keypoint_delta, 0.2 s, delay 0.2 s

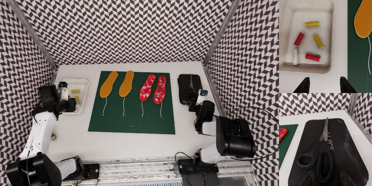R 346 802 475, 6 37 93, 100 3 -7, 38. L -369 727 399, -3 80 60, 100 1 4, 47. Camera 877, 1 84 54, 100 -1 0

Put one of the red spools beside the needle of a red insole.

R502454462504504497495504498 L451518561508520460528518482
